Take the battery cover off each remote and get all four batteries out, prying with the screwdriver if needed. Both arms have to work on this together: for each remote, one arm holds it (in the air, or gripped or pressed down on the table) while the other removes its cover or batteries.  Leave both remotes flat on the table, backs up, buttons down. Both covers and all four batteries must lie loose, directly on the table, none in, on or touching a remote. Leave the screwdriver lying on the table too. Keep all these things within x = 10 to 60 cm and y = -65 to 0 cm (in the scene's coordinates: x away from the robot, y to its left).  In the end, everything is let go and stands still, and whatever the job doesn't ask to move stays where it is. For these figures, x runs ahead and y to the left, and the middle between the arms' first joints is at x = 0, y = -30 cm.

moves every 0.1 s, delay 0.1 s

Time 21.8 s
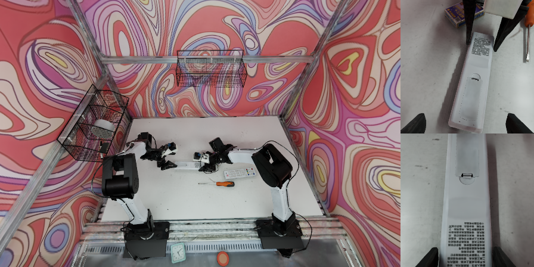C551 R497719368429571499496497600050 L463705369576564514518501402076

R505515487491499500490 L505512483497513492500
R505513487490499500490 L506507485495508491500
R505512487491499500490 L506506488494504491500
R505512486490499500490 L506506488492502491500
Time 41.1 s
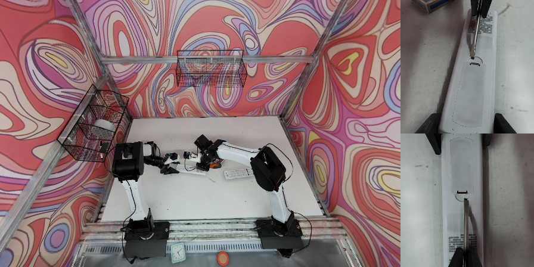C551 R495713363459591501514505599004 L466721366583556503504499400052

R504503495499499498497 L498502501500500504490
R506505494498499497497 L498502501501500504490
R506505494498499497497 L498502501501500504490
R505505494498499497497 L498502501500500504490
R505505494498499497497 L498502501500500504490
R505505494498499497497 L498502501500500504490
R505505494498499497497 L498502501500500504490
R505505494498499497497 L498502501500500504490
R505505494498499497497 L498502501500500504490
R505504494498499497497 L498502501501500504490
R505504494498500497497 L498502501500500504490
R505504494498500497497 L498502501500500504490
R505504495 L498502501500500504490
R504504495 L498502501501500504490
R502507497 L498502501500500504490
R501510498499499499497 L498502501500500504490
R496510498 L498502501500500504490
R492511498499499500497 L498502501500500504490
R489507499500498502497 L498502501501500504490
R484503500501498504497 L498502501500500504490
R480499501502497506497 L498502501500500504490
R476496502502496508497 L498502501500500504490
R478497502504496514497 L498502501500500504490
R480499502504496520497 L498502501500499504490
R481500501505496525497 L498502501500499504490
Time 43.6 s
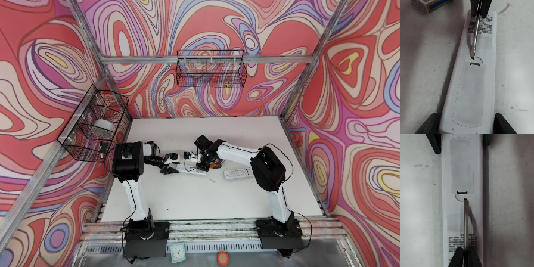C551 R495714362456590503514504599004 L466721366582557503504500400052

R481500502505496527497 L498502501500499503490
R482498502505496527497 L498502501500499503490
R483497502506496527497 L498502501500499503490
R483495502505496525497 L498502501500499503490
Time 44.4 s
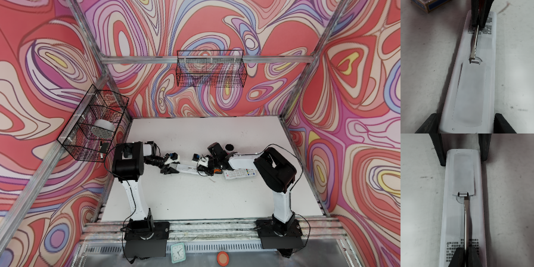C551 R495717362427568506512504599004 L466721367582557503504500400052

R486489502504497511497 L498502501500499503490
R486490502503497509497 L498502501500499503490
R486490502503497508497 L498502501500499503490
R486490502503497508497 L498502501500499503490
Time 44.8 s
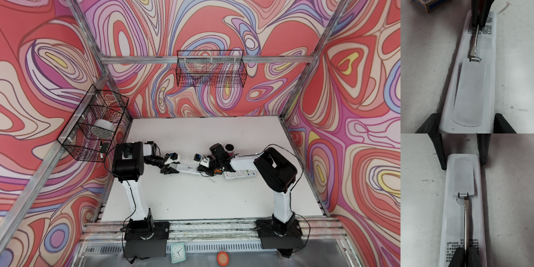C551 R495717362425566507512503599004 L466721367582557503504500400052

R486490502503497508497 L498502501500499503490
R486490502503497508497 L498502501500499503490
R486490502503497508497 L498502501500499503490
R495493501501499503497 L498502501500499503490
R504496500498500498497 L498502501500499503490
R508493499498500496497 L498502501500499503490
R511490498497500493497 L498502501500499503490
R525487496498500490497 L498502501500499503490
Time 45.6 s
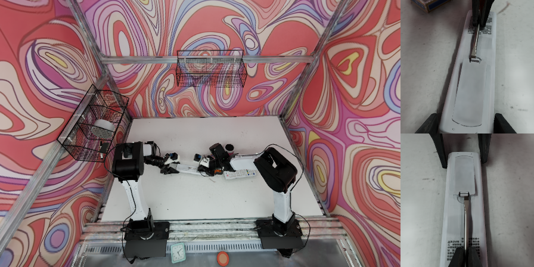C551 R496717361427568505512505599004 L466721367582557503504500400052

R536482496498500489497 L498502501500499503490
R541480497500500489497 L498502501500499503490
R545478499501501489497 L498502501
R546475501502501490497 L498502501
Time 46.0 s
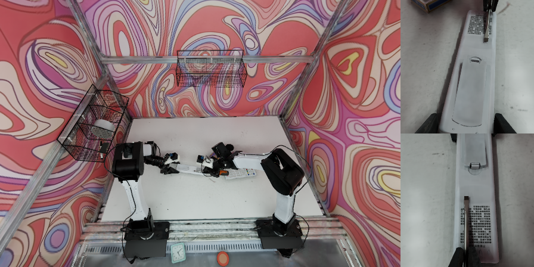C551 R507716357438578500512509599004 L466721367582557503504500400052

R542474501503500491497 L498502501500499503490
R527475505505500496497 L498502501500499503514
R511476508506499500497 L498502501500499503512
R500477511507499504497 L498502501500499503511
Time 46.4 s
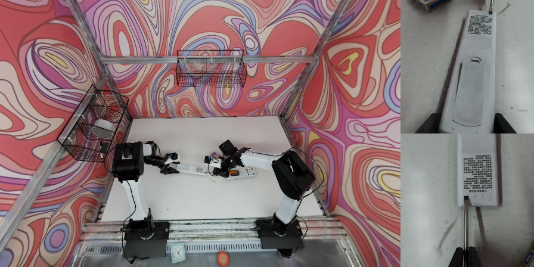C551 R518715355448585497513512598004 L466722366581559502504498400063

R496477514508500505497 L499498504
R496477515508500506497 L499499504
R496477515508500506497 L499499504
R495477515508500506497 L501490504503503509500
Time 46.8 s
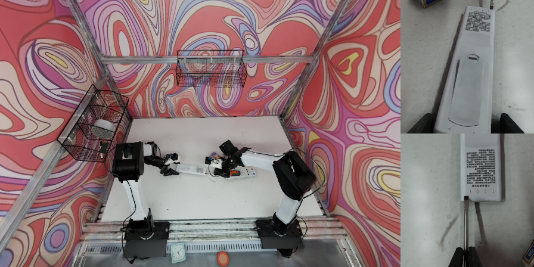C551 R519715355448586497513511599004 L466722366581558502504498400063

R493479514507500506497 L503480503503506516500
R492484511506500505497 L510476502504509523500
R492490509504500504497 L513473503505509523500
R494494506503500503497 L510472508507506517500
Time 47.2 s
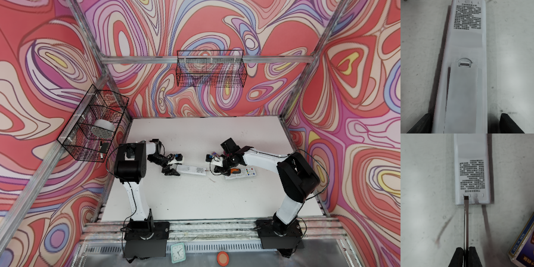C551 R518711357445584501513507599004 L469720363568573492493494400063

R496496504 L508475511508503512500
R497497502 L507479512508501508500
R498498501 L509480513508500506500
L511478514509501504500
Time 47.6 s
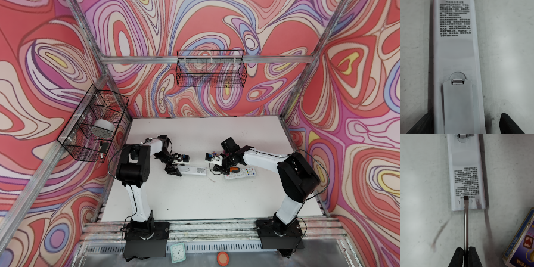C551 R517710358444583503513505599004 L471719361556582487489492401063

L511477515509501503500
L511475517510501502500
L512475517510501501500
L512475517510500500500
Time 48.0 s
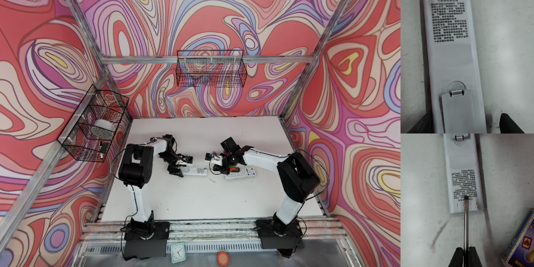C551 R517710358444583503513505599004 L473719361549586485486491401063

L509476517510499498500
L507476518510499497500
L506475518510499496500
L506475518510499495500
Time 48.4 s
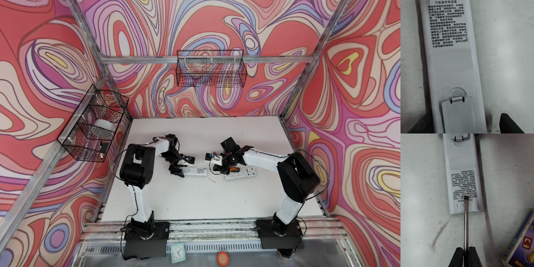C551 R517710358444583503512505599004 L474719360547587485486490401063

L507475518510499494500
L507475518510499494500
L506477517509499495500
L505485513506499495500
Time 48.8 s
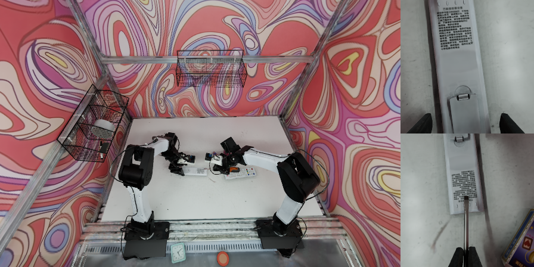C551 R517710358444583503512505599004 L475715363548587490486497401063

L504494507503499496500
L503500502
L503501500
L502502499
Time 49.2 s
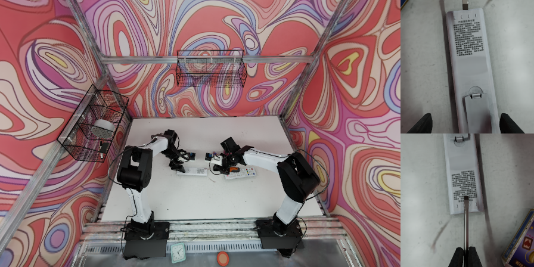C551 R517710358444583503512505599004 L476713365550586493486500401063

L501502498
L500503498
L499503497
L499503497
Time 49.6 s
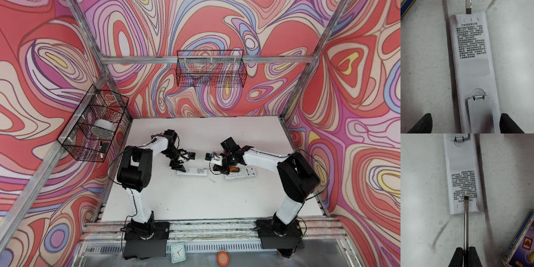C551 R517710358444583503512505599004 L476713366551586494487501401063

L499503497
L499502498
hold
hold
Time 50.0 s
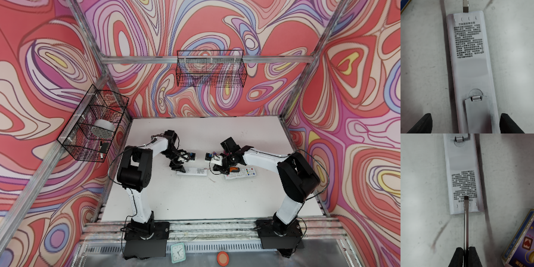C551 R517710358444583503512505599004 L476713365551586493487500401063

hold
hold
L500503496500501500475
L500505493500501500475
L501505494500500500487
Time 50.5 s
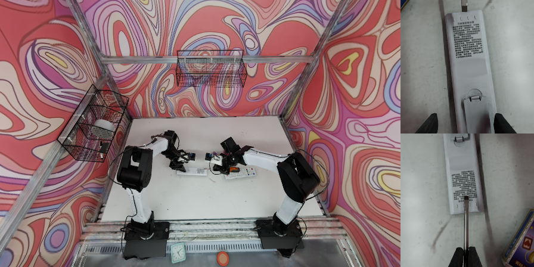C551 R517710358444583503512505599004 L476715364551586492487499401039

L501503497
L501501500
L501501501
L501501501
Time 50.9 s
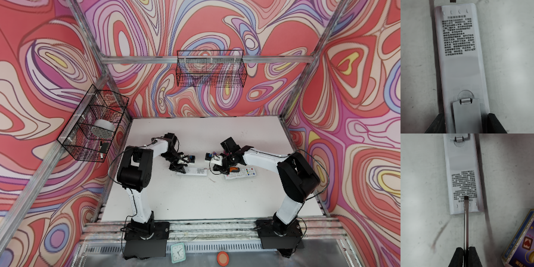C551 R517710358444583503512505599004 L476717362551586492487498401039

L502501502
L501502502
L500503501501501501500
L499505499
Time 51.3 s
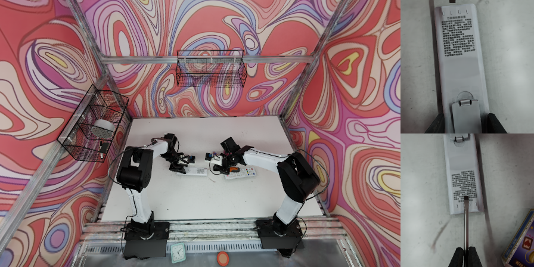C551 R517710358444583503512505599004 L476717362551585492487498401039

L498505499
L498505499
L498505499
L498505499
L498505499
L498504499
L498504499
L498504499
L498504499500500502495
L498504499500500502495
L498505499500500503494
L498505499499501503494
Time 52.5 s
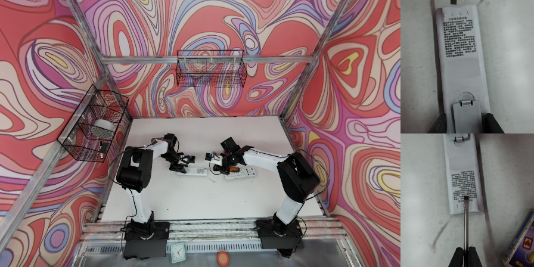C551 R517710358444583503512505599004 L476717362552585493487499401034

L497505498499501503494
L497505498499501503494
L498505499500500503494
L497505499499500503494
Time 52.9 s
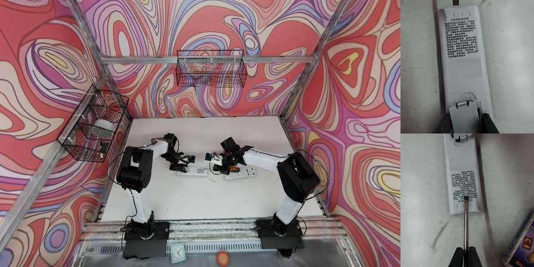C551 R517710358444583503512505599004 L476717363552585493487500401028

L497505498499500503495
L497505498499501503495
L497505499499501503507
L497505499
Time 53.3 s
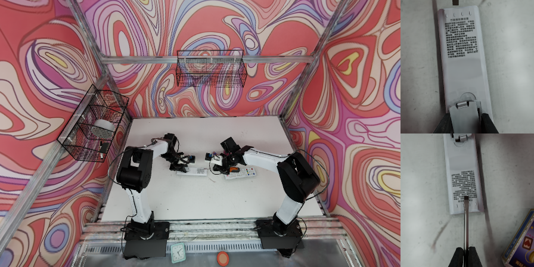C551 R517710358444583503512505599004 L476717363552585493487500401027

L497505499
L497504499
L497504499
L497505499
L497505499
L497505499
L500500502500500502500
L502495505500500501500
L505489506
L508484508
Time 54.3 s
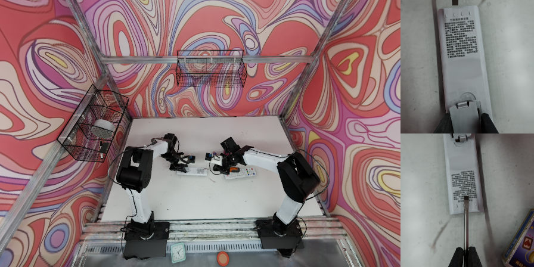C551 R517710358444583503512505599004 L476717362551586493487499401026

L510480507
L510477504
L507482502500498498507
L504484502
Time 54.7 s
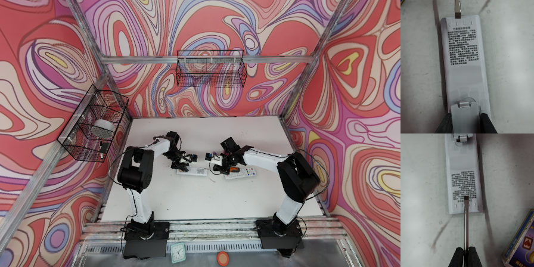C551 R517710358444583503512505599004 L478714362549586491486498401026

L503484505502498497500
L503484506502499497500
L503484506502499497500
L503484506503499497500
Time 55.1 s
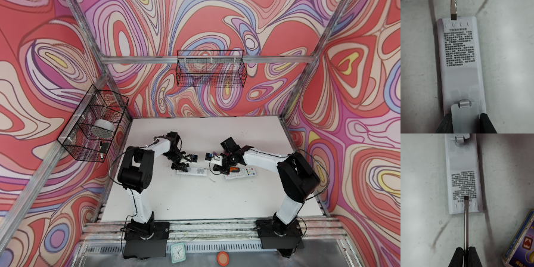C551 R517710358444583503512505599004 L478714362549586490486497401025

L504485507503499497500
L503487506503499497500
L503492504
L502497501
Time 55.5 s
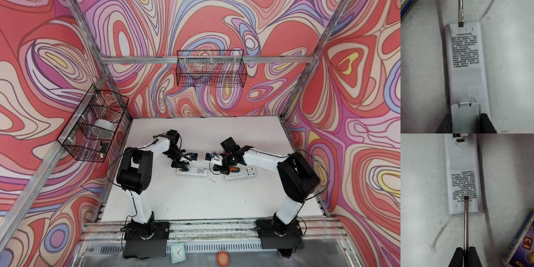C551 R517710358444583503512505599004 L479711364550586494487500401025

L503499499
L502500499
hold
hold
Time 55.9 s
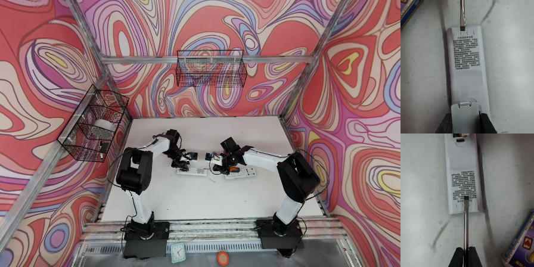C551 R517710358444583503512505599004 L479710364551586493487500401025

hold
hold
L504497514500500502500
L508493528500500505500
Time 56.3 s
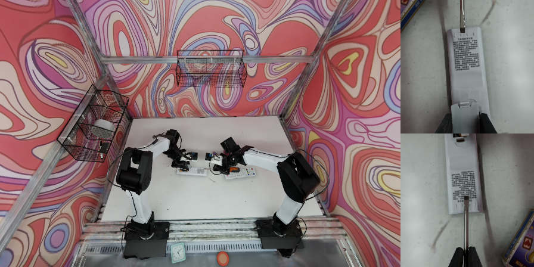C551 R517710358444583503512505599004 L480710364552585493487500401025

L508493531500500505500
L506512528498500507500
L502529517495500510500
L501536515495500511500
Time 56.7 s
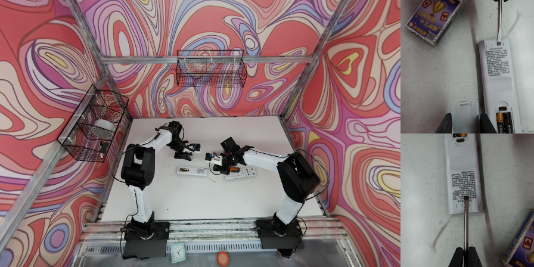C551 R517710358444583503512505599004 L483706376552586497487504401025

L501533515497500510500
L499525513499500508500
L497522510500500507500
L496523506500500506500
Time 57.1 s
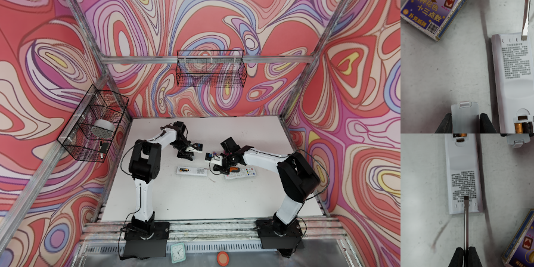C551 R517710358444583503512505599004 L485712379548588494487501401025

L496525503499500506500
L496524502499500505500
L496525501499500505500
L496525500499500505500
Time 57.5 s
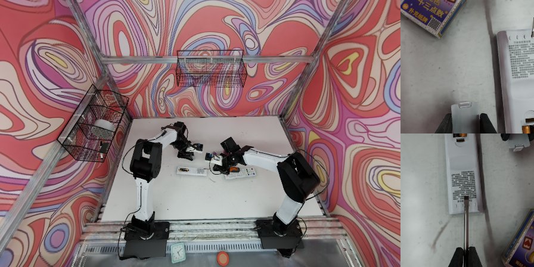C551 R517710358444583503512505599004 L485713380548588495487501401025

L495525498498500506500
L495527496497500506500
L495528495497501506500
L495526495497501506500
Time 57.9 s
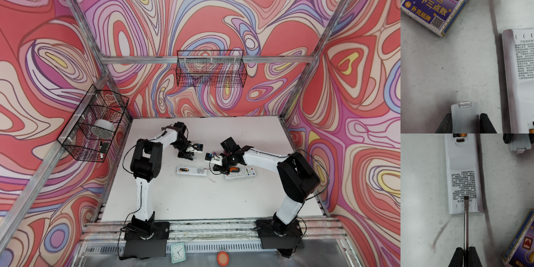C551 R517710358444583503512505599004 L485715381548588496487502401025

L495524495497501506500
L494521495498501506500
L494521496498500505500
L494521496498500505500
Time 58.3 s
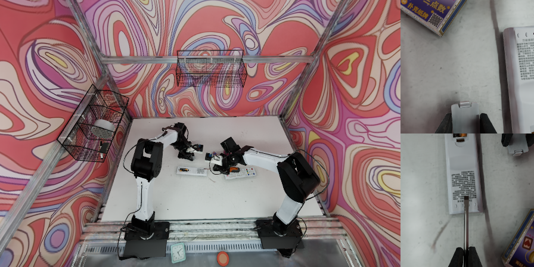C551 R517710358444583503512505599004 L485716381548588495487502401025

L495520496498501505500
L495516496498501505500
L497511497498501504500
L498505498
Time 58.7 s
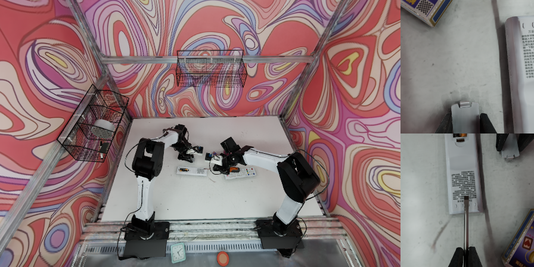C551 R517710358444583503512505599004 L484720380544590493487499401025

hold
hold
hold
hold
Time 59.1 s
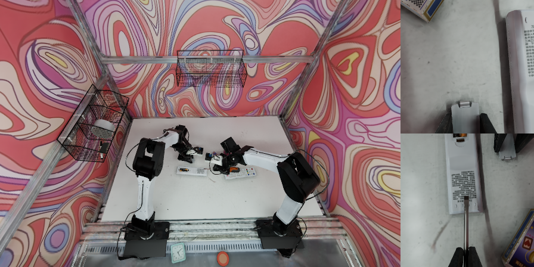C551 R517710358444583503512505599004 L484721380543590493487499401025

L501499501501500499515
L501499501501500499515
L501499501501500499509
hold
